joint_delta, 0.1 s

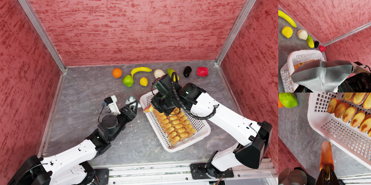R joints 45 87 86 -59 -2 89, 264 -39 219, 33 36 -87, -61 -63 -49, 5. L joints -46 63 24 34 -12 -63, 277 63 223, 82 -56 -9, -21 -44 87, 41. Camera -107 44 890, 56 -1 -83, -5 -100 -2

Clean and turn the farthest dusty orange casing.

R523498488539492480495 L500500500500500500490
